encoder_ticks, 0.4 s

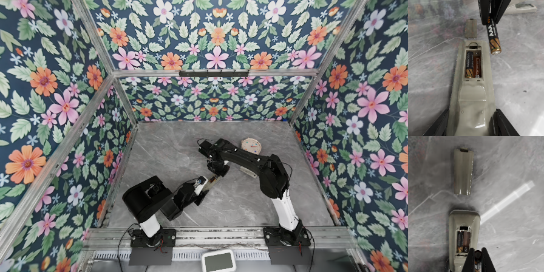R joints 48 125 107 -74 4 88, 287 -8 73, 2 -8 -100, -64 -77 5, 9. L joints -44 96 9 57 1 0, 231 74 15, 60 -61 -52, -71 -70 0, 49. Camera -127 73 901, 64 0 -77, -1 -100 0
2594,3473,3261,1205,2093,3045,9,1542,3145,2145,2701,2057,2044,49

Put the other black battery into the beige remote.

2602,3492,3275,1224,2120,3131,1,1542,3145,2145,2701,2057,2044,6
